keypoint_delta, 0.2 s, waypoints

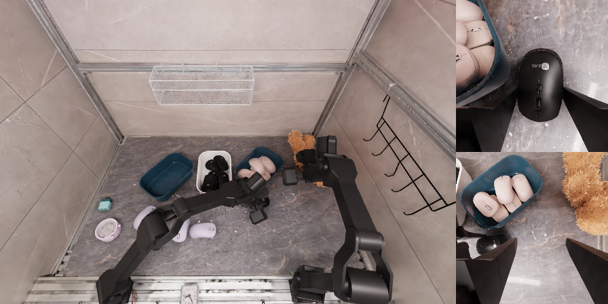R 281 608 393, -5 88 47, 99 0 11, 65. L 123 761 361, 42 86 28, 36 13 -92, 55. Camera 803, 0 76 65, 100 0 0

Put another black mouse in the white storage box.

R500500500496500500505500500 L500483500497500509504502491
